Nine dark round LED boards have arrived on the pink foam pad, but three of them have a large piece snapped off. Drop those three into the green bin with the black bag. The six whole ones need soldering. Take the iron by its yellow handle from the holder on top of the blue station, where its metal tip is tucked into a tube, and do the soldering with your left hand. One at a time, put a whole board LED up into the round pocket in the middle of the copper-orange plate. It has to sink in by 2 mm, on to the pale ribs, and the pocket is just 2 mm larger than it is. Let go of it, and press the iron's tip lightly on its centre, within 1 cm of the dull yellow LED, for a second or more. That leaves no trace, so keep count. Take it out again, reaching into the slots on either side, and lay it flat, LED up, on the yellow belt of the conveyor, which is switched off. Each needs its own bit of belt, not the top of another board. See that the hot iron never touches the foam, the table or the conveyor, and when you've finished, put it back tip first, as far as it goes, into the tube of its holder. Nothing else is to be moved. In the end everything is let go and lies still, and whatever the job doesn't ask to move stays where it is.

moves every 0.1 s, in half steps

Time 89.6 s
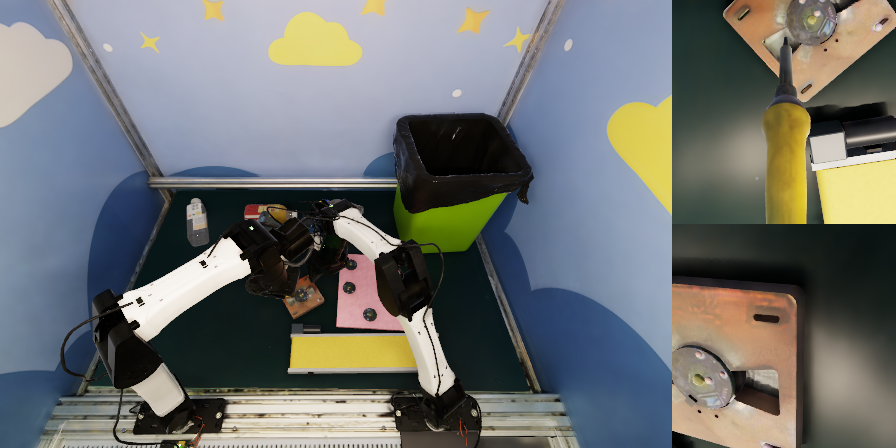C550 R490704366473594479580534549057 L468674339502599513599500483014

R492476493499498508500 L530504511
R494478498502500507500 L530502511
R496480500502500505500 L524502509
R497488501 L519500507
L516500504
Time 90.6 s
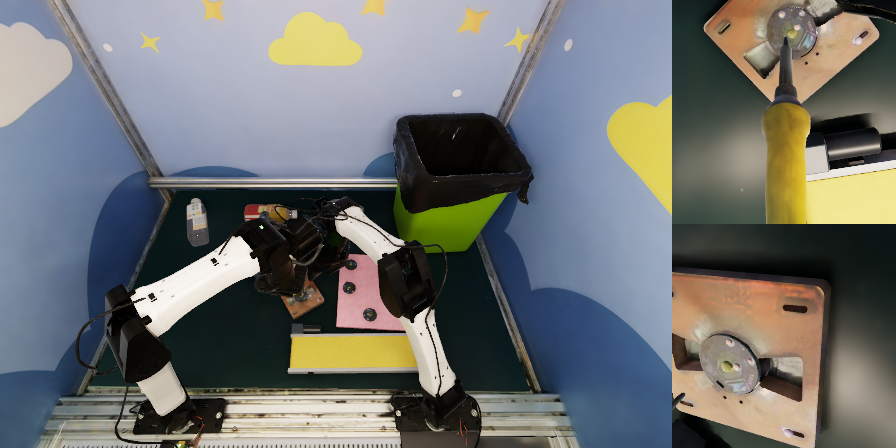C550 R489700365470593479579537550057 L472675341503599514599500483014

R502504501
R500504500
R500504500
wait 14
L504510500
L509518499
L509518499
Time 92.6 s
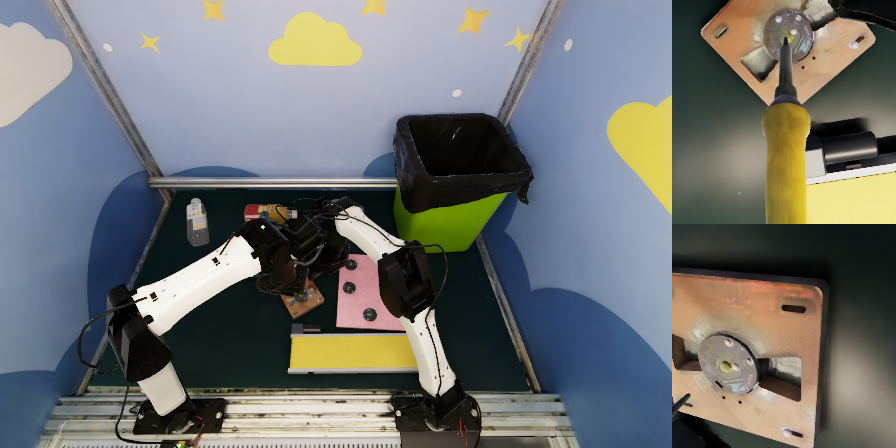C550 R489700365470593479579537550057 L473675342503599515599499483014

L505524498
L499528497
L497528497
L497526497
L497526497
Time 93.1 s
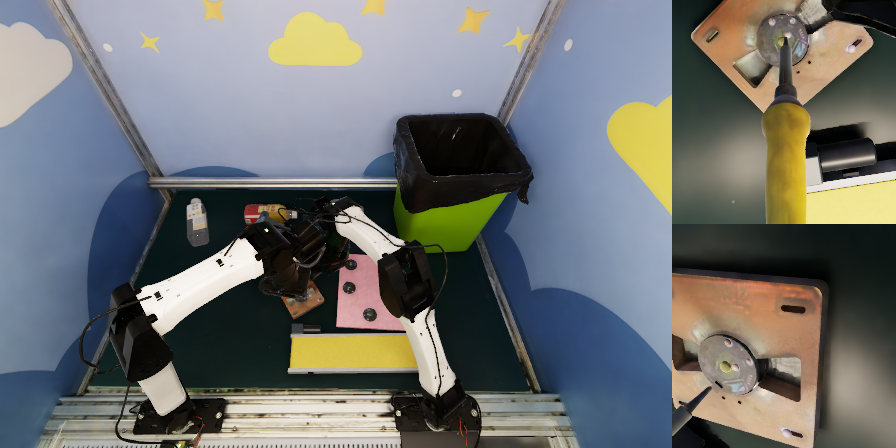C550 R489700365470593479579537550057 L473678342503599515599499483014

L498524495
L496522494
L497518497
L496516494
L496512494
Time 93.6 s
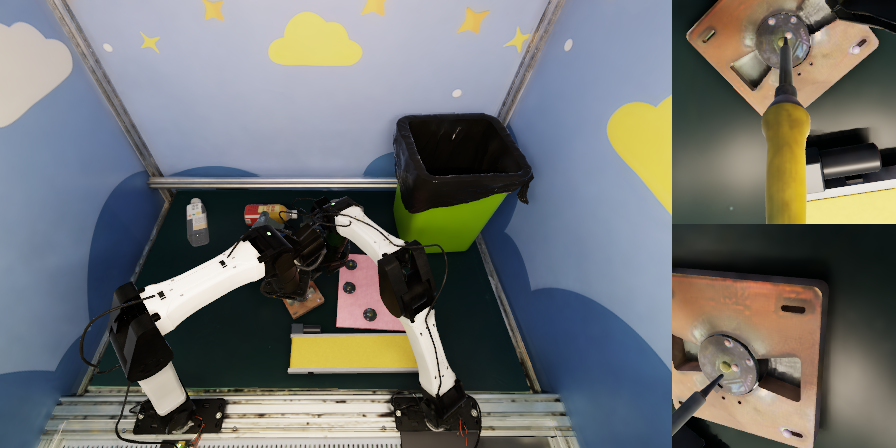C550 R489700365470593479579537550057 L473680342503599514599500483014

L496508494
L496508494
L494508493
L494508493
L496506494
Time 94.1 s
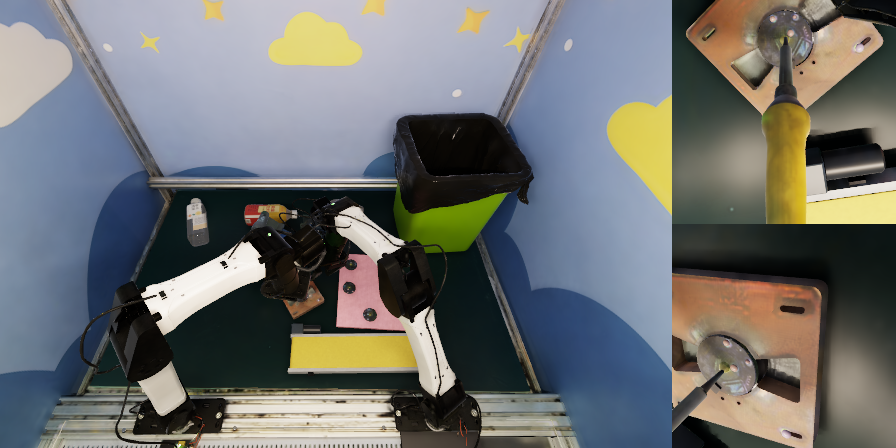C550 R489700365470593479579537550057 L473682342502599514599500483014

L497500497
hold
hold
hold
hold
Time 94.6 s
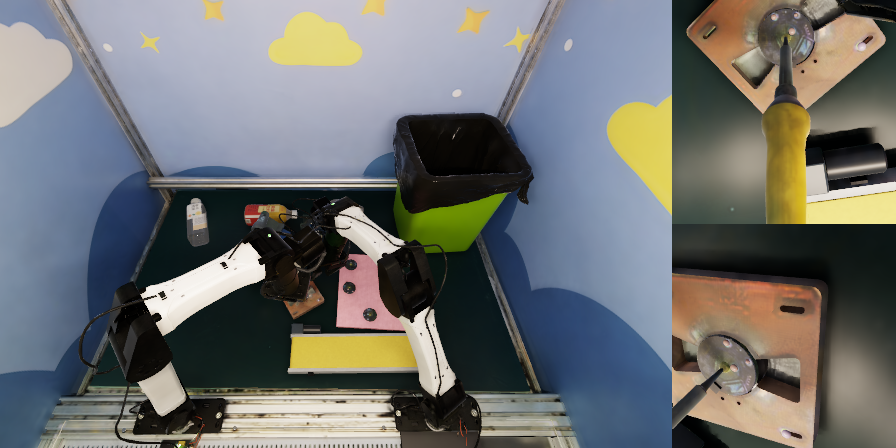C550 R489700365470593479579537550057 L473682341502599514599500483014

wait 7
L500502500
hold
hold
hold
hold
L500504500
L500504500
hold
hold
hold
hold
L502504501
L502506501
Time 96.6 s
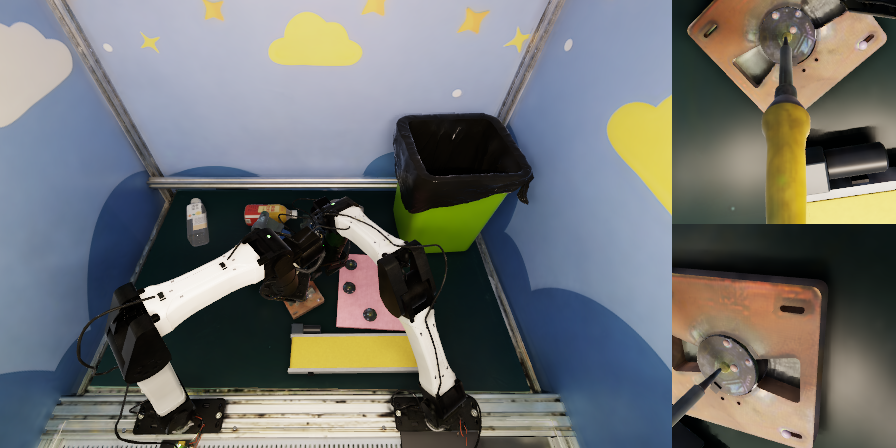C550 R489700365470593479579537550057 L473682341502599514599500483014

L502506501
L502504501
L502504501
L502504501
L502504501
L502504501
L502504501
L502504501
L502504501
L502504501
L502504501
L502504501
L502504501
L502504501
L502504501
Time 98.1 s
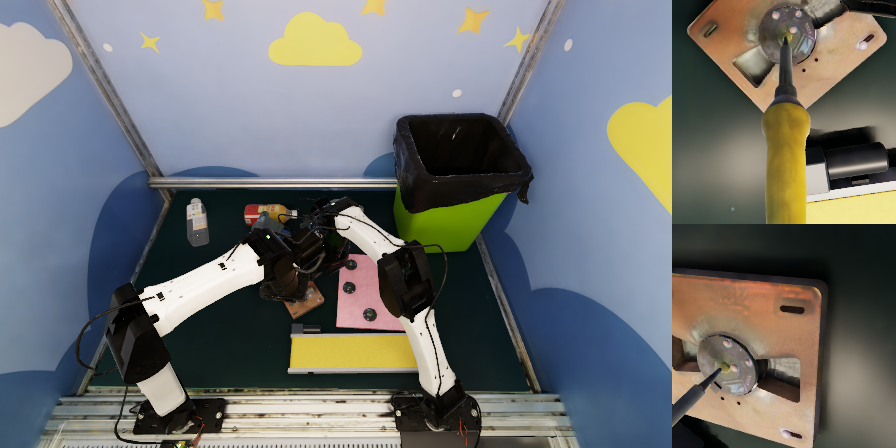C550 R489700365470593479579537550057 L473682341503599514599500483014

L502504501
L502504501
L502504501
L502504501
L502504501
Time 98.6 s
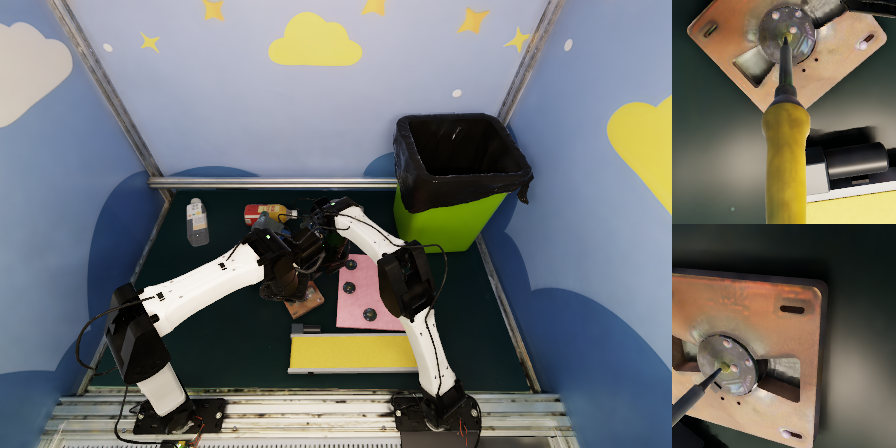C550 R489700365470593479579537550057 L473682341503599514599500483014

L502504501
L502504501
L502504501
L502504501
L502484501
L500464500
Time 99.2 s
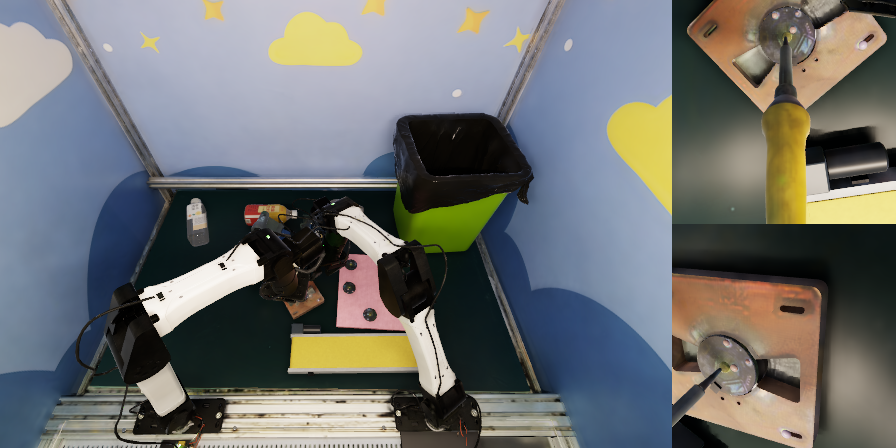C550 R489700365470593479579537550057 L473682341503599514599500483014

L478448490
L453436478
L445444470
R495502496505500498505 L426444463
R489504494510502495505 L414456457
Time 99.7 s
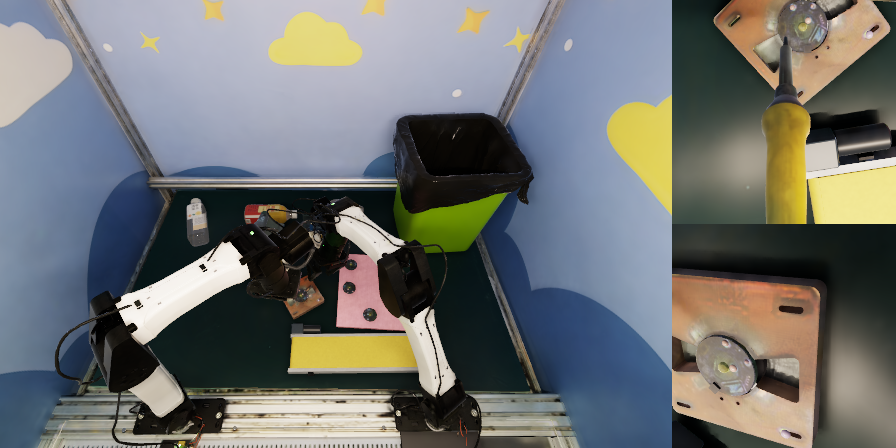C550 R489701365471593479579536549060 L467675338504599516599498484014

R491506490513502494500 L409468453495504502490
R479504483523502491500 L409468453497504503490
R470492484535502492500 L411468451
R469478492539504493500 L423472456497504503490
R461476496547506494500 L430474458497504503490
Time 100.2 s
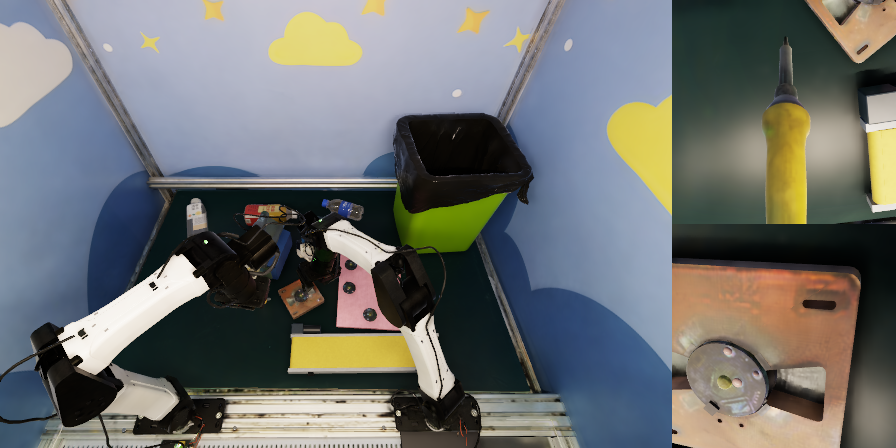C550 R485706360479597488581524553062 L452670331504599516599498485014

R460482500552508492500 L437478463497506503490
R473486505543508495500 L452484469497506503490
R471490508545508494500 L468486477497506503490
R475490516545510494500 L482488485497504503490
R483488517542510497500 L487492489
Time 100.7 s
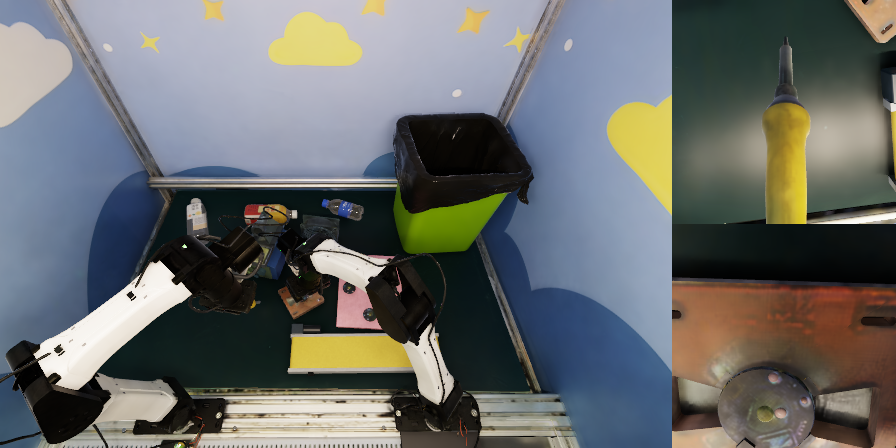C550 R480709356488599509583505556062 L446669329504599515599498484014

R485486518532508501500 L487492489
R487484518524506505500 L487492489
R490484520519506507500 L488492491
R492490514515504506500 L494490493
R496494511513504505500 L497490497
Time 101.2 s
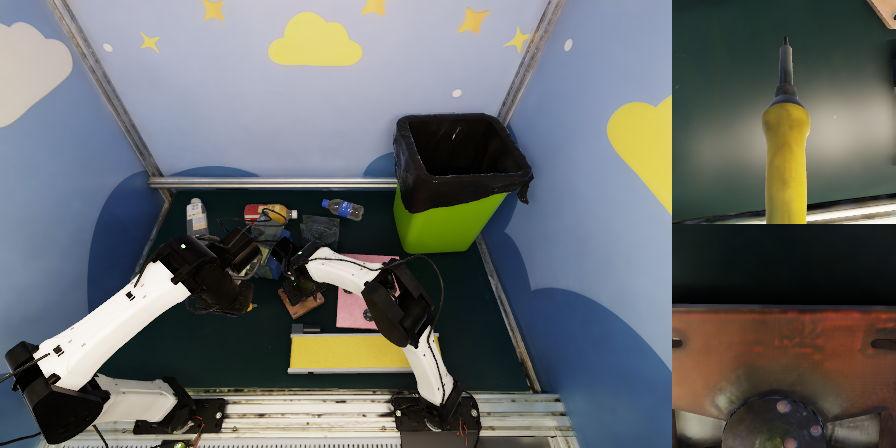C550 R478711357489598517584500555062 L445669327502599513599500483014

R493496508511504504500 L500490500
R493496508511502506500 L503492503
R492494505509502505500 L505494504
R496494505509502504500 L503496503
R496492505507502503500 L503498503
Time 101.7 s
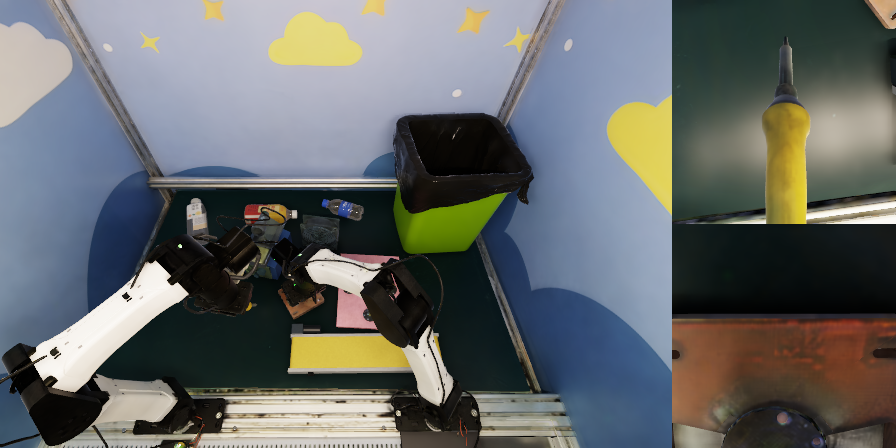C550 R478712357488598519584500554062 L445668327503599514599499483014

R496492505507502503500
R496492505507500503500
R496492505507500503500
R497490503506500502500
R499488504
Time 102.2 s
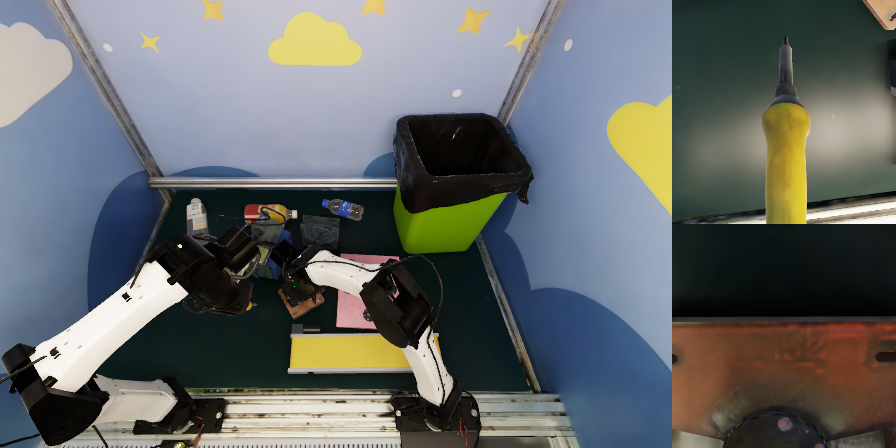C550 R477713357489597520584499554062 L445668327503599514599499483014

R497486503
R499488504
R499488502
R500492500
hold
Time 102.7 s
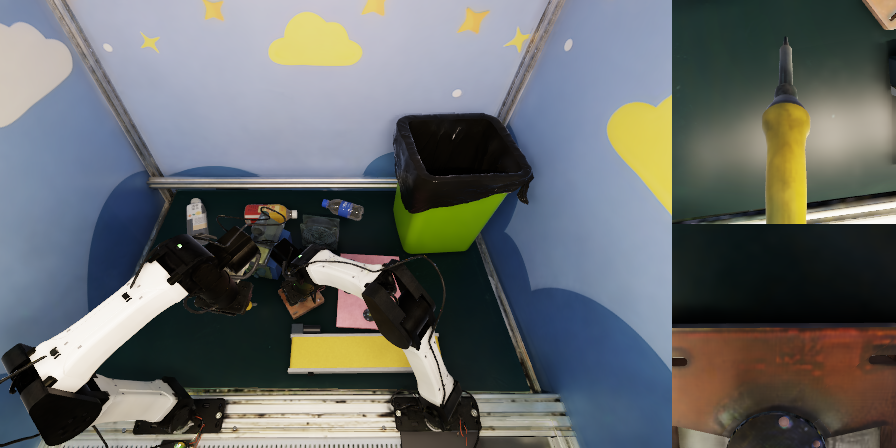C550 R477711358487597522584499554062 L445668327503599514599499483014

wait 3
R500508500
R498514499
R496520499
R494524498
R492528499
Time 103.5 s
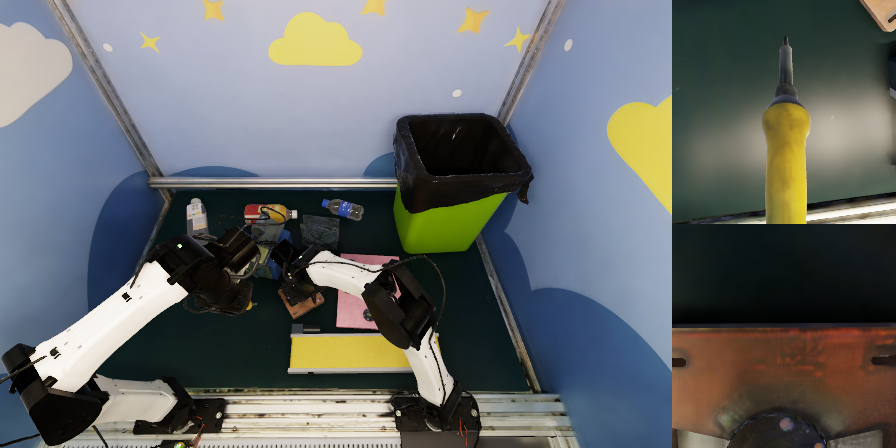C550 R477712358487597522584499554062 L445668327503599514599499483014

R492528499
R494526500
R498526499
R501528498
R501528496
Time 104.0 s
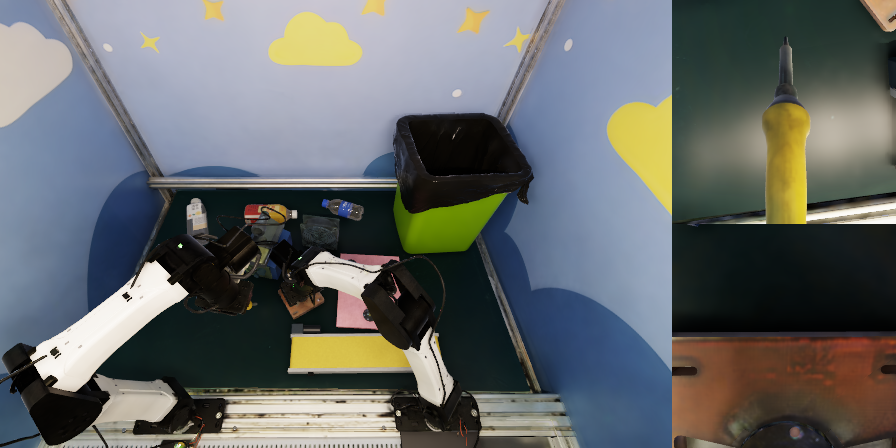C550 R476712358486596523584500554062 L445668327503599514599499483014

R501526496
R503522497
R503512499
hold
hold
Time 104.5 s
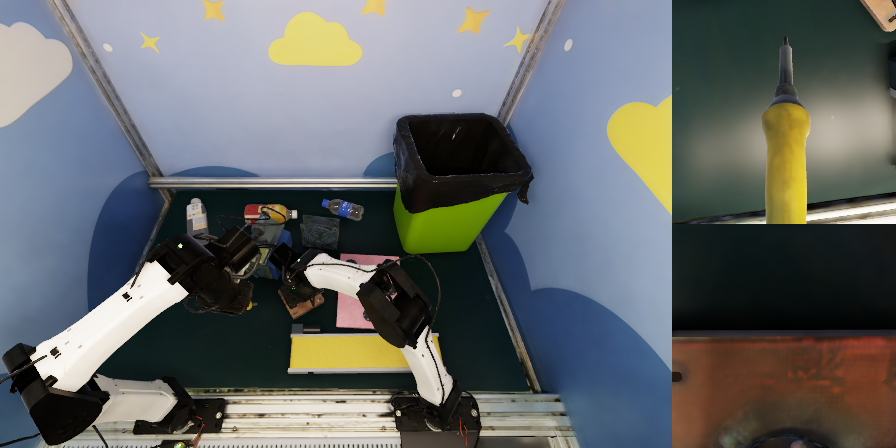C550 R476715357488597521584499554062 L445668327503599514599499483014

hold
R500500500500502500469
R499500502500502500469
R500498500500502500483
R500500500500500500492
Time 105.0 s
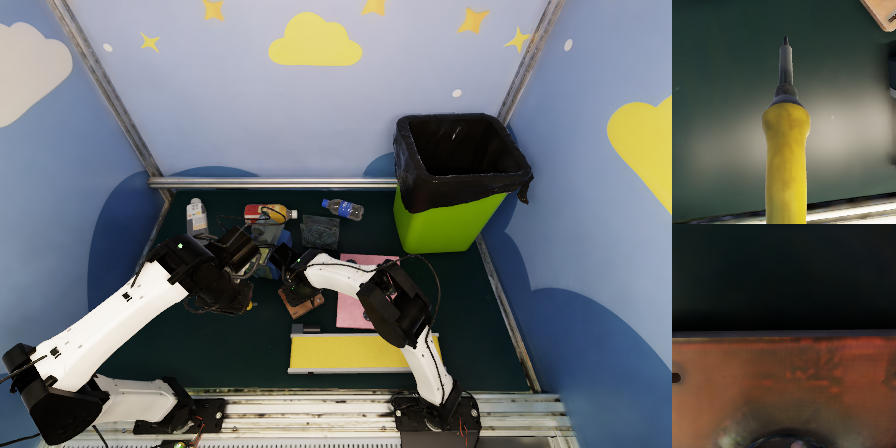C550 R476715358488597522585499553040 L445668327503599514599499483014

R500498500500500500492
R500500500500500500492
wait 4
R497494501
R497486503
R497466501
R497444503
R500420483501494503490
R504402461501488503490
R511414431501478503490
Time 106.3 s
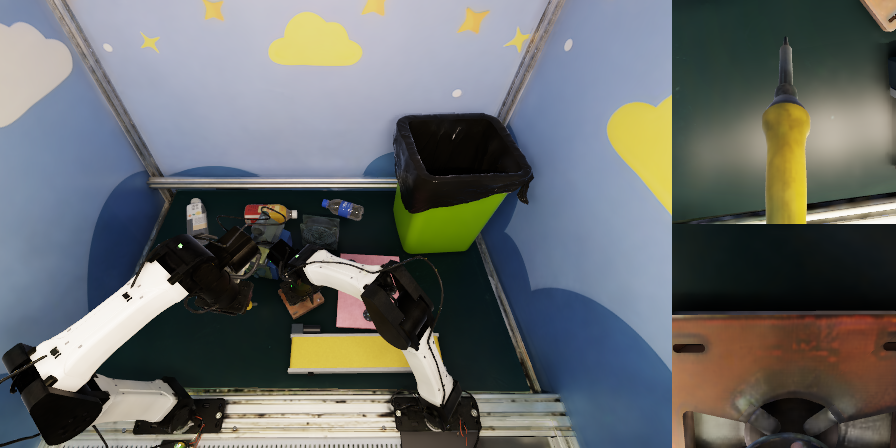C550 R476709355488597521584498555040 L445668327503599514599499483014

R511426414503470503490
R517454404501466503490
R520474403500464500490
R517480406499464502490
R508474411502464507490
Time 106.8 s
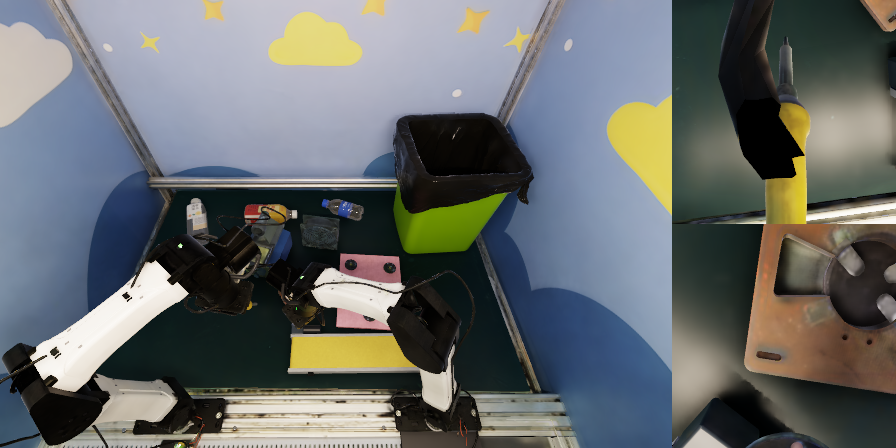C550 R481704337488598518571496570040 L445668327503599514599499483014

R502468417502466511490
R500468427502468511490
R497472439500472511490
R498478450501476509490
R499480459501482509490
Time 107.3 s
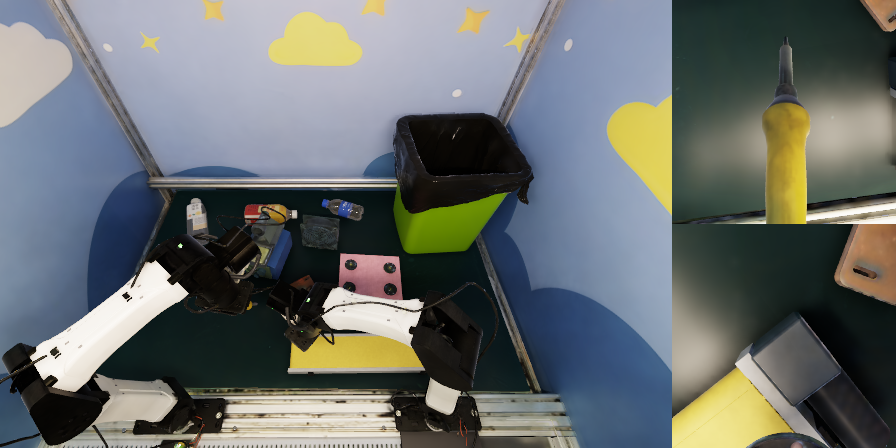C550 R482702324484597516559497581040 L445668327503599514599499483014

R500480466501484509490
R498478471499486508490
R497478475499488508490
R497480473500488506490
R500482472500488506490
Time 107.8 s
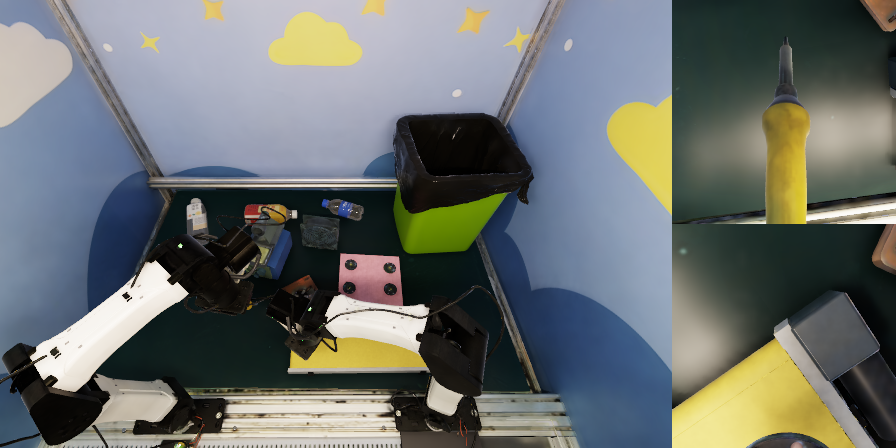C550 R482702319482597515555497584040 L445668327503599514599499483014

R502482473500488506490
R502482477500488506490
R501482485500490506490
R500482489500492506490
R499482491500494506490
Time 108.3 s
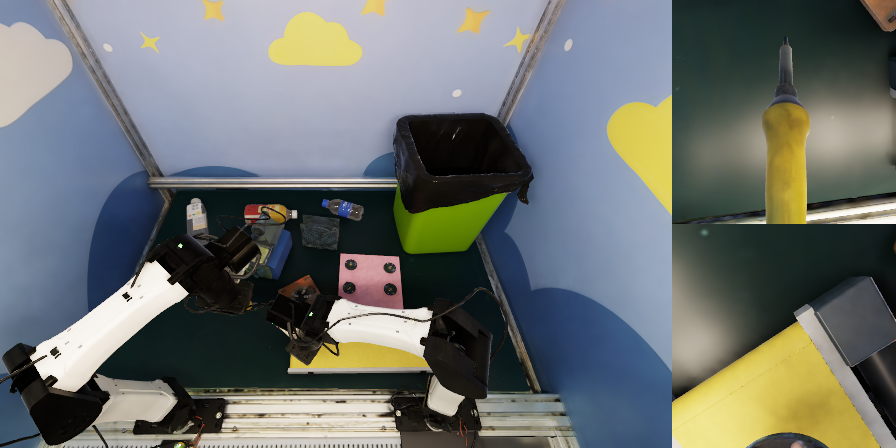C550 R482702317482597514552497585040 L445668327503599514599499483014

R499482491499494508490
R499482491499494508490
R498482493499494508490
R496484494500496506490
R497490497
hold
